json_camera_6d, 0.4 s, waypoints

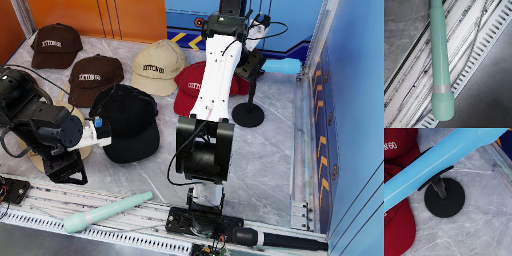R 136 -158 909, 37 13 92, 75 55 -37, 63. L -249 92 781, 28 57 77, 40 66 -63, 58. Camera 881, 0 -66 -75
{"right": {"position": [0.136, -0.158, 0.909], "rotation": [0.550, -0.828, -0.105, 0.750, 0.546, -0.375], "gripper": 0.063}, "left": {"position": [-0.249, 0.092, 0.781], "rotation": [0.871, -0.489, 0.047, 0.405, 0.661, -0.632], "gripper": 0.058}}

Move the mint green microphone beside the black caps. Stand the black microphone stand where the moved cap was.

{"right": {"position": [0.177, -0.172, 0.892], "rotation": [0.432, -0.871, -0.234, 0.805, 0.490, -0.335], "gripper": 0.068}, "left": {"position": [-0.248, 0.090, 0.788], "rotation": [0.866, -0.496, 0.062, 0.432, 0.680, -0.592], "gripper": 0.060}}
